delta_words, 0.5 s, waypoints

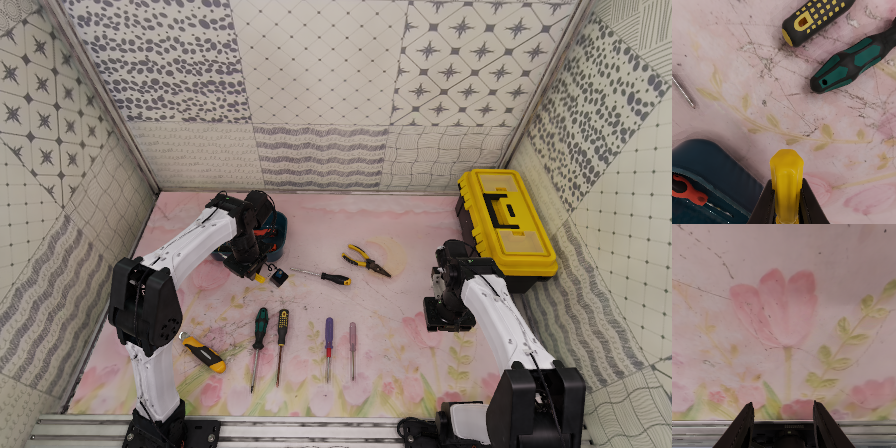R 254 789 328, 0 100 -1, 100 0 0, 44. L -203 789 469, 0 100 -1, -57 -1 -82, 17. Camera 902, 1 78 63, 100 -1 0

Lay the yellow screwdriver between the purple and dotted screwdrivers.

R open 1 L right 1 tipaway 0 close 16
